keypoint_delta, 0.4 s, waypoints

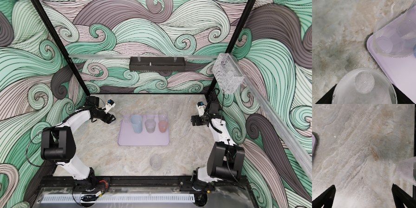R 293 740 493, -8 82 56, 99 -1 15, 89. L -327 767 536, 30 84 44, 83 0 -56, 72. Camera 879, 0 76 65, 100 0 0

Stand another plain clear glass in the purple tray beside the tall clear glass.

R544500509512500517524501486 L518494464506493498526493503
